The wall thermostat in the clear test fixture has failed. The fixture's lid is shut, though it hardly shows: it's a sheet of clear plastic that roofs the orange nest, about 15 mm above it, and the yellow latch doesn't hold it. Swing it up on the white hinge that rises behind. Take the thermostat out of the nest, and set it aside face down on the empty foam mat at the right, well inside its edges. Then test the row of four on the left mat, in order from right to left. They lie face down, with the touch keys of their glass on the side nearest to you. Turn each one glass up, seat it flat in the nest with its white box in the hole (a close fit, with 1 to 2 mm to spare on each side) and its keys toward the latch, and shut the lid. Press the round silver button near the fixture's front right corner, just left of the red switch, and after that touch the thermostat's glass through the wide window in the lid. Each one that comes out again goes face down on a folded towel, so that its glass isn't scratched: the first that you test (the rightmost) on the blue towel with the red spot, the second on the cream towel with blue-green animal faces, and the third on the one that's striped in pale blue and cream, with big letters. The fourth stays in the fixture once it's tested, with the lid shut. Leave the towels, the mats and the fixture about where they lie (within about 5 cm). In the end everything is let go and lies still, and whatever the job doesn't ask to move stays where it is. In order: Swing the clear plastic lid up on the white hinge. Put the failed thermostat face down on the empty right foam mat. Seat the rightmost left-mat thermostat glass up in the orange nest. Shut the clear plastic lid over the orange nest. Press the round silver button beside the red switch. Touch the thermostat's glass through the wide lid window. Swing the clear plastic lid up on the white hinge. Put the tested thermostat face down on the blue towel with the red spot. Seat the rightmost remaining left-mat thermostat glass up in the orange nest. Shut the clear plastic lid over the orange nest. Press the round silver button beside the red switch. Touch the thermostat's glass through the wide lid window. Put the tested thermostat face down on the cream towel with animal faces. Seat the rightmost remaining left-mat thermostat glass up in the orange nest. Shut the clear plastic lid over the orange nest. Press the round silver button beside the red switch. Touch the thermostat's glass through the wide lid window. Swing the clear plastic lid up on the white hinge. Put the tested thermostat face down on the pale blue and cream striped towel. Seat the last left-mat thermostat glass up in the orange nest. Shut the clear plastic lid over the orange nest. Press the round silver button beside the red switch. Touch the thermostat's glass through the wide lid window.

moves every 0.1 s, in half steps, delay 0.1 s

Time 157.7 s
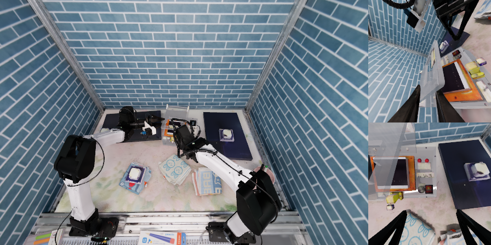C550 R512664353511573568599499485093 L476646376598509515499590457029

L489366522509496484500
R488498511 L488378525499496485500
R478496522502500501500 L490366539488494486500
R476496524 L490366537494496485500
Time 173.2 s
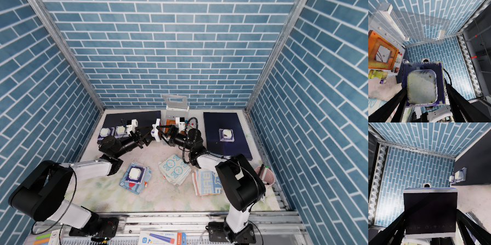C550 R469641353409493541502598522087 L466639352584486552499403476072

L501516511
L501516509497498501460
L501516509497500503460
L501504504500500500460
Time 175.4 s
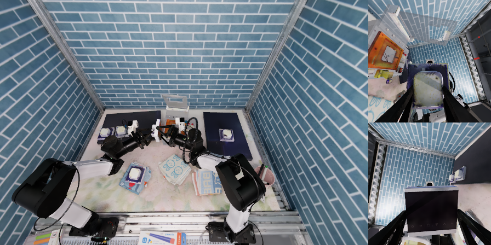C550 R471642353408495540503598520093 L463643354583490555502402479050

R591482519505512504500 L490494478503504516490
R580480518505512504500 L509496471504506520490
R580480520505512504500 L526508464503506528490
R581482524506512502500 L537524464501506536490
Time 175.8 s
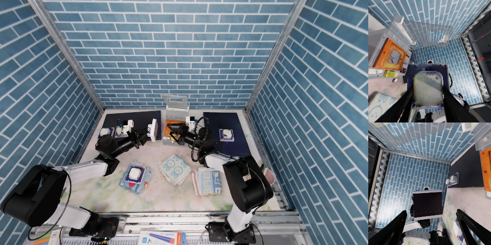C550 R484641357412494546504598520093 L462641351583495555509403477050

R582486525506512502500 L541530465500504540490
R579486523504514501500 L543532466500500546490
R568488518504512501500 L544530468502496551490
R544488508504506501500 L548524467505496556490
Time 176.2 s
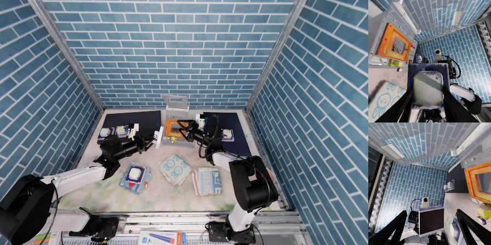C550 R496640363415494553506598521093 L470647344585513551528406478050

R525490500 L547526467506496559490
R512492495 L544530468505494563490
R510492495 L540534469505494563490
R509492497 L536534467504494564490
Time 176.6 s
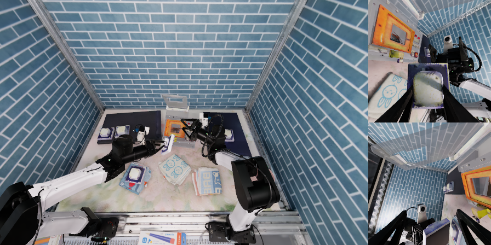C550 R498640363415494553506598521093 L480651337579535550552418475050

R511492497 L533534471505492563490
R508492496 L526544477504492564490
R507492498 L519556479502492566490
R504494499 L509568486502492566490
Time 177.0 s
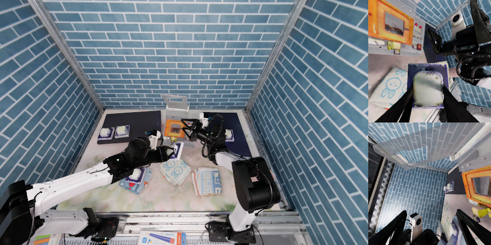C550 R499639363415493553505598522093 L489655330567554551572436473050

L501568490504492566490
L493570496504492564490
L488570498504494564490
L482572503504494564490
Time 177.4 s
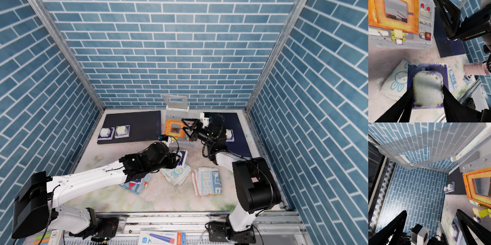C550 R499639362415492553505597522093 L492666328548571552588460473050

L477574505506494565490
L475574505506496561490
L473570504505496556490
L473546504505496542490
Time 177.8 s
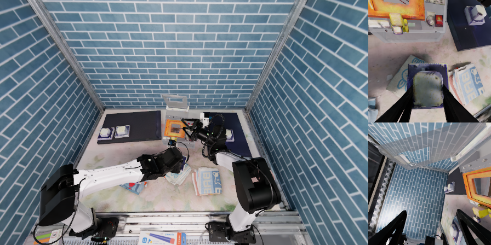C550 R499639362415492553505597522093 L491678327527581553595485473050

L475536505505496531490
L479526506505498525490
L483524507504498520490
L486528504503498518490
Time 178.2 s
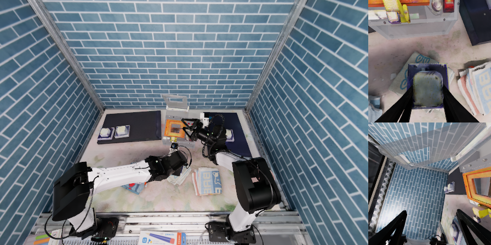C550 R499639362415492553505597522093 L490684328519583553596495474050

L487524502504498514490
L489522503505498512490
L489522503503498509490
L487528502503498511490
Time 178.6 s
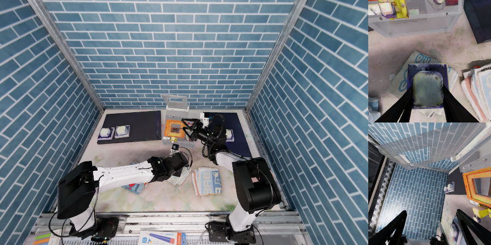C550 R499639362415492553505597522093 L490686328518582554596496474050

L483532501503498511490
L481530500503498511490
L482526498503498511490
L483518501503498511490
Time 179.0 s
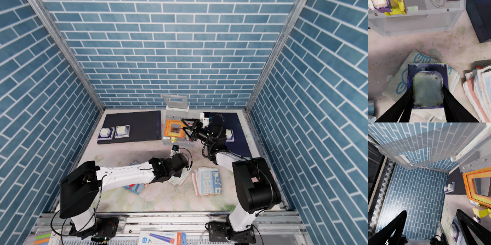C550 R499639362415492553505597522093 L490688328518582554596496474050

L485516501503498511490
L484516499501498511490
L484516499500498513490
L484514499501498511490
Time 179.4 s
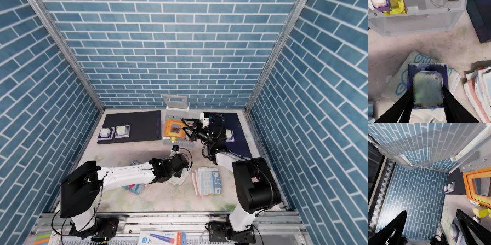C550 R499639362415492553505597522093 L490688328517582555597497474050

L484512497499500510490
L486510498498500508490
L489508496498500508490
L489508496498500506490
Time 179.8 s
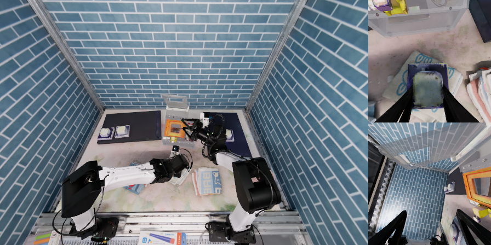C550 R499639362415492553505597522093 L489689329515582556597499474050

L490508497
L493508496
L493506496
L495506496
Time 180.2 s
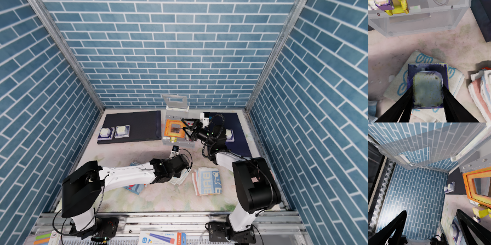C550 R499639362415492553505597522093 L489689329514582556597501475050

L495506496
L495506496
L495506496
L495506496
L495506496
L497506497
L497504497
L497504497
L497504497
L497504497
L499504497
hold
L499502497497500501525
L501502498498500499525
L501502498498500499522
L511494504
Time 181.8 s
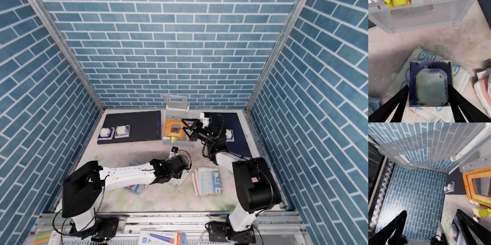C550 R499639362415492553505597522093 L487691328511583555597503475074

L511494504
L511494504
L511494504
L512494502
L517474506502500492500
L520454509504500489500
L515422513504500489500
L510390516506498489500
L486384531508496490500
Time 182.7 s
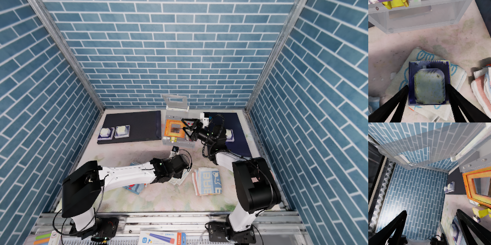C550 R499639362415492553505597522093 L488687328513584553596502474074

L459390548507494492500
L440412554506492494500
L435428557505492497500
L440434554505494497500
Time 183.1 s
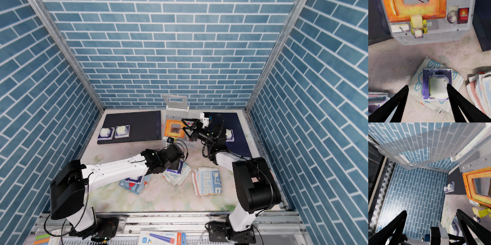C550 R499639362415492553505597522093 L480677335511583554598500479074

L440434554506496496500
L456436545508498494500
L457432547509498492500
L457430549508498494500
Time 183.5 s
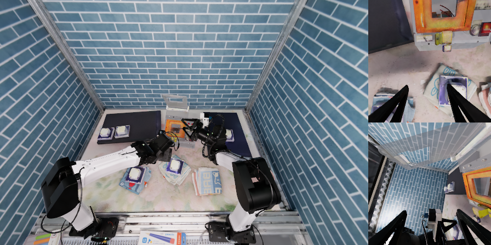C550 R499639362415492553505597522093 L470674343508584553599501483074

L448428557508496494500
L457430549511496493500
L454432546511496493500
L449434547510498495500
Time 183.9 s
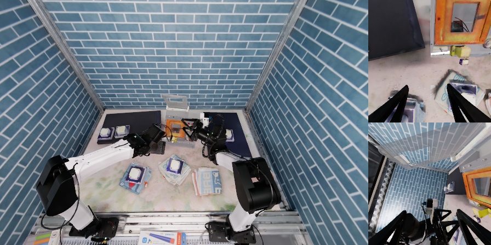C550 R499639362415492553505597522093 L462671350505585553599501488074

L443432553510496495500
L454434546513496494500
L450438543513496494500
L447440542512498495500
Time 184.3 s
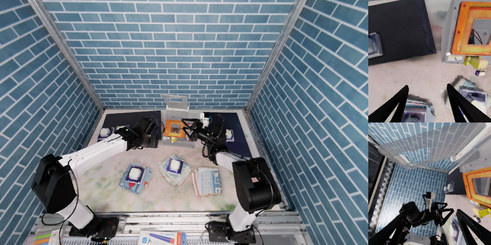C550 R499639362415492553505597522093 L452669357503585553600501492074

L436440547512496495500
L449440540512496495500
L448444538514498496500
L444448536514498496500
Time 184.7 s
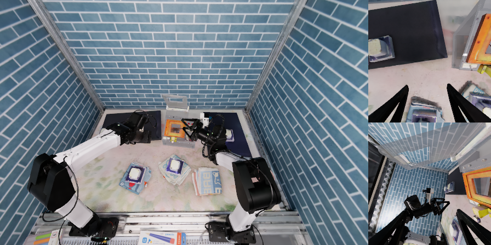C550 R499639362415492553505597522093 L442668362501585552600502496074

L432450541514498496500
L445450535515496494500
L445454533516498495500
L443456534516498495500
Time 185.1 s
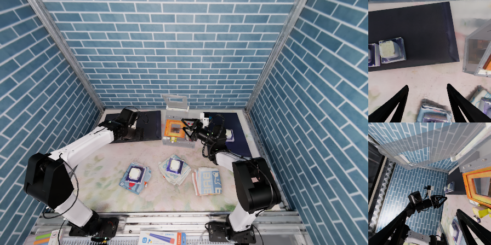C550 R499639362415492553505597522093 L431668366499586551600502500074

L431462537516498497500
L441464531516496497500
L440470529515496499500
L440474531515498499500
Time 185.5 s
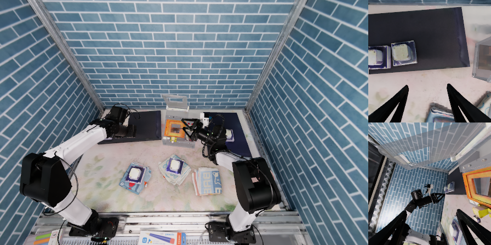C550 R499639362415492553505597522093 L420668370497586552600501504074

L428478533513498498500
L437478532513496500500
L440488535513496500500
L441500538512498502500
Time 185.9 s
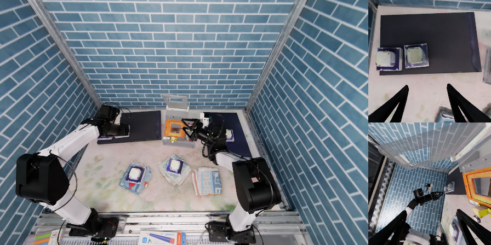C550 R499639362415492553505597522093 L408668372495585552600501508074

L440506543510498501500
L450502536510498501500
L471504537512498502500
L491502541515500501500
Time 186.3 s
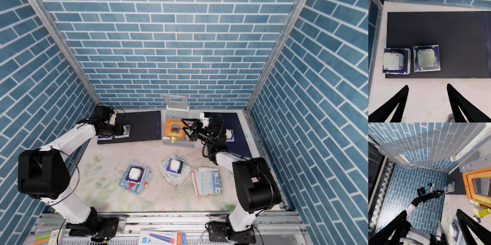C550 R499639362415492553505597522093 L400673375494586551599501511074

L498506544515500501500
L495508541512498502500
L495502536512498502500
L495494534512498502500
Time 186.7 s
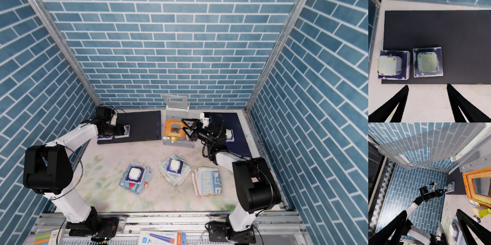C550 R499639362415492553505597522093 L400678378494586551599501511074

L496488532515496501500
L496486532515496501500
L496486532515496501500
L494490532513496500500
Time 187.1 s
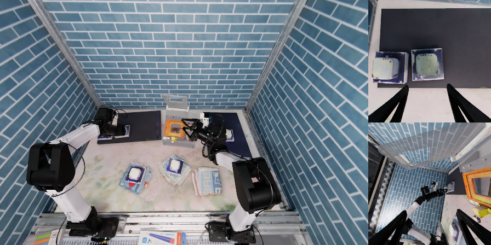C550 R499639362415492553505597522093 L400680380494585552599501511074

L495488528512496502500
L496482526512496502500
L496474524513496500500
L494472523513496500500
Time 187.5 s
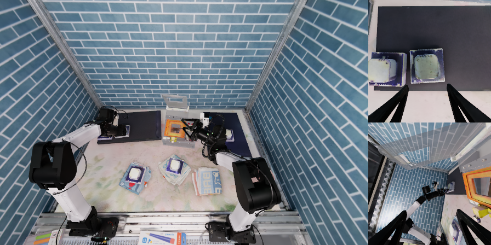C550 R499639362415492553505597522093 L400682381494586551599501511074

L494472523513496500500
L496472524513496500500
L495474522512496502500
L496476518510498501500
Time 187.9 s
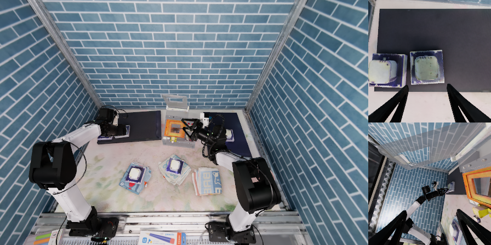C550 R499639362415492553505597522093 L400681382494584553599500511074

L496484511506498502500
L496490505
L497492501
hold
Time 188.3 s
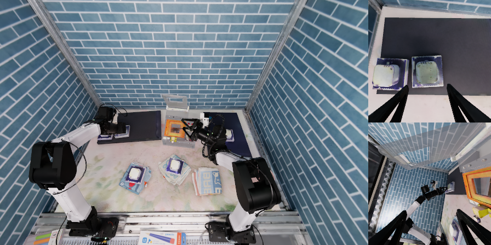C550 R499639362415492553505597522093 L399679384493583556599500512074

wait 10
L499508504
L496516511500498500500
L496528520
L496538526500496500500
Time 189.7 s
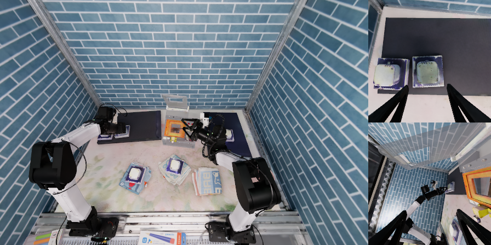C550 R499639362415492553505597522093 L399679384492583555599501512074

L495546530
L494546525
L494538523
L494528523
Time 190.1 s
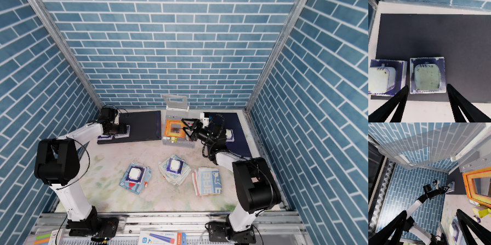C550 R499639362415492553505597522093 L399684386492584554599501513074

L494526523
L493526521
L494528519
L494530519
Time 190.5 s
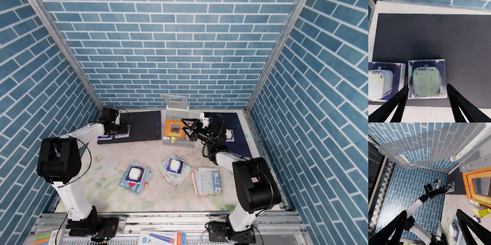C550 R499639362415492553505597522093 L399686388492583555599501513074

L494526517
L495522515
L494516513
L494516511
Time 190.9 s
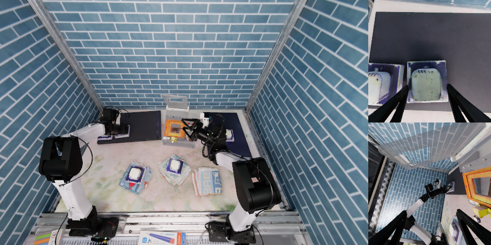C550 R499639362415492553505597522093 L399687389492583555599501513074

L494516511
L495518509
L496516507
L498510506
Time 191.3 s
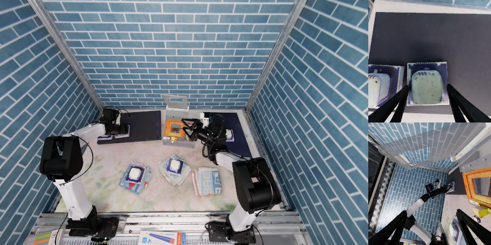C550 R499639362415492553505597522093 L398689390492583555599501514074

L499502504
hold
hold
hold
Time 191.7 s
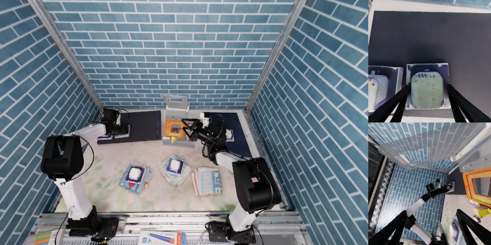C550 R499639362415492553505597522093 L398689390492583555599501514074

hold
hold
L501500498500500500460
L501500498500500500460
L501500498500500500460
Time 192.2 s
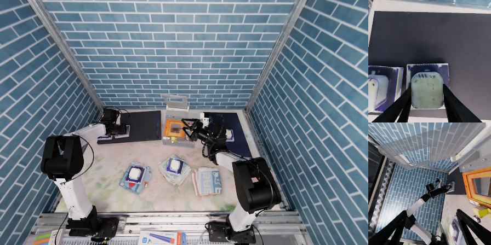C550 R499639362415492553505597522093 L398689390491583555599501514052

L503500499501500498460
L504500499501500498460
L503500499501500498460
hold
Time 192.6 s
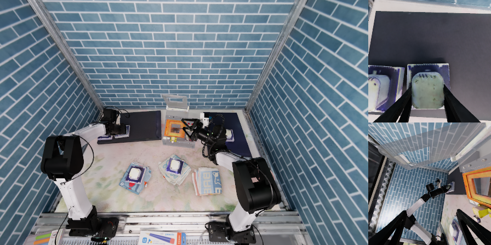C550 R499639362415492553505597522093 L398689390491583555599501515052

hold
L503482503504502499490
L503464505506502500490
L504436501507502498490
L504408495507502498490
L514386483509504490490
L524370476514504482490
L542374467517508468490
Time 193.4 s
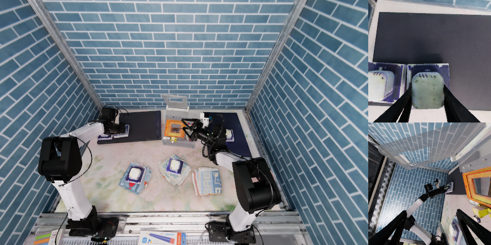C550 R499639362415492553505597522093 L399682388494583555599498514052

L555392459516510457490
L544432462510508463490
L550450455505510459490
L558450451506512456490
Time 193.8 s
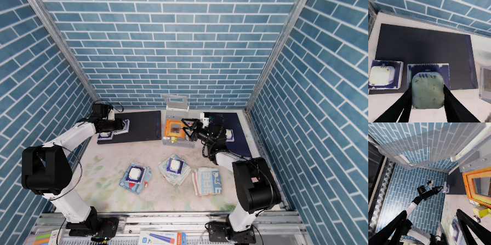C550 R499639362415492553505597522093 L405670383509579561597480511052

L547452460505510464490
L555434461511512459490
L560422463517512453490
L548436467514512463490
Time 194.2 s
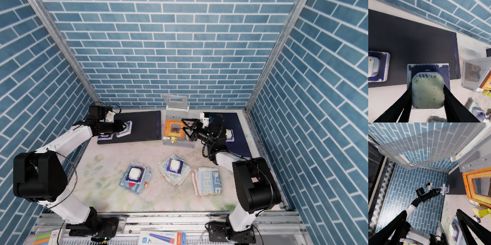C550 R499639362415492553505597522093 L411666376525576560592462508053

L557430468516512457490
L566424471519514454490
L578422460520516445490
L588416457521516442490
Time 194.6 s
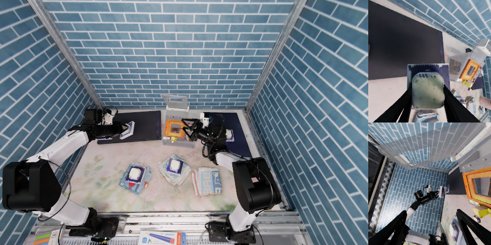C550 R499639362415492553505597522093 L419662370541568560583445506053

L592412463524518438490
L600412465524518438490
R489500494 L603412466525520437490
R478500489500496500500 L603412468527520437490
